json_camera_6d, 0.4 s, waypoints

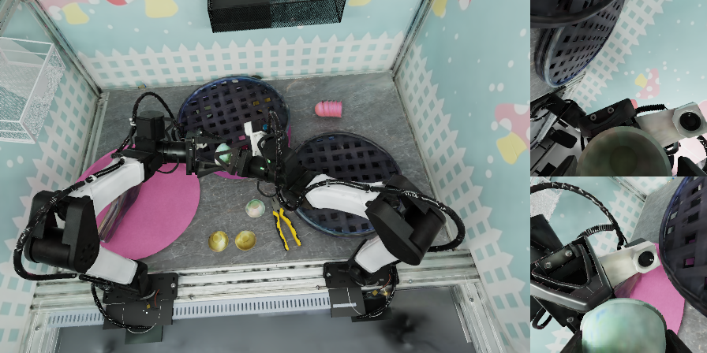R -105 -51 816, -87 -27 40, 41 3 91, 57. L -117 -59 816, 98 3 17, 10 -89 -45, 72. Camera 899, -2 -46 -89
{"right": {"position": [-0.105, -0.051, 0.816], "rotation": [0.261, -0.962, -0.084, 0.412, 0.032, 0.911], "gripper": 0.057}, "left": {"position": [-0.117, -0.059, 0.816], "rotation": [-0.140, -0.463, 0.875, 0.103, -0.886, -0.453], "gripper": 0.072}}

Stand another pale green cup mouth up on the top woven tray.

{"right": {"position": [-0.105, -0.051, 0.816], "rotation": [0.261, -0.962, -0.084, 0.413, 0.033, 0.910], "gripper": 0.045}, "left": {"position": [-0.116, -0.058, 0.819], "rotation": [-0.148, -0.456, 0.878, 0.102, -0.890, -0.445], "gripper": 0.049}}
